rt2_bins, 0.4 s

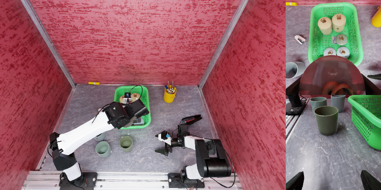R 196 -151 60, 7 91 -41, 100 -9 -2, 88. L 281 25 283, 63 4 -78, 3 -100 -3, 81. Camera -96 -51 923, 62 0 -78, 1 -100 1

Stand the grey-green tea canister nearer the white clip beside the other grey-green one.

0 128 128 128 128 128 128 0 113 97 116 127 126 72 139
